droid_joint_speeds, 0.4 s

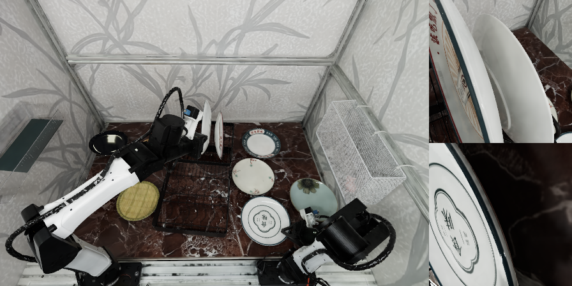R joints -61 92 29 -56 -36 -41, 132 -335 21, 32 63 -71, -36 -61 -71, 24. L joints -43 88 88 -27 -2 -14, 344 -17 346, 67 -59 -45, -57 -80 20, 5. Camera -114 -41 887, 63 -2 -78, -1 -100 1

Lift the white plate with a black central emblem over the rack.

[-0.01, 0.05, 0.00, 0.03, 0.01, -0.02, 1.00, 0.01, -0.05, -0.20, 0.17, -0.01, 0.01, 1.00]
